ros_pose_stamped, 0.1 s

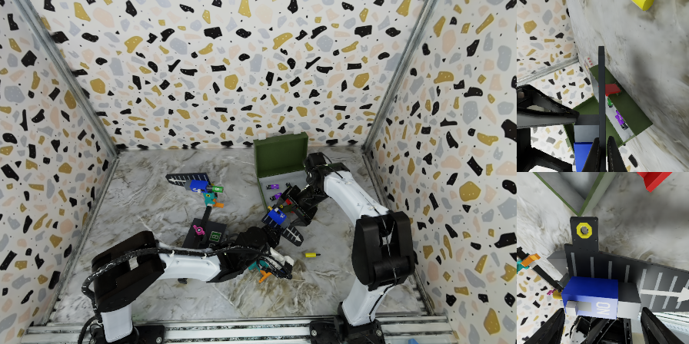R 315 -151 149, -1 58 -82, -59 -66 -46, 71. L 273 -127 115, 65 -63 -42, -8 49 -87, 5. Camera -119 -55 884, 64 -2 -77, -3 -100 0
right_pose: {position: {x: 0.3147, y: -0.1510, z: 0.1488}, orientation: {x: -0.906, y: 0.296, z: 0.098, w: 0.286}}
right_gripper: {position: 0.0714}
left_pose: {position: {x: 0.2726, y: -0.1271, z: 0.1150}, orientation: {x: -0.210, y: 0.816, z: -0.458, w: 0.283}}
left_gripper: {position: 0.0048}

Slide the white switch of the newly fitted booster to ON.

right_pose: {position: {x: 0.3125, y: -0.1521, z: 0.1456}, orientation: {x: -0.906, y: 0.298, z: 0.102, w: 0.284}}
right_gripper: {position: 0.0608}
left_pose: {position: {x: 0.2727, y: -0.1277, z: 0.1142}, orientation: {x: -0.210, y: 0.817, z: -0.458, w: 0.282}}
left_gripper: {position: 0.0000}
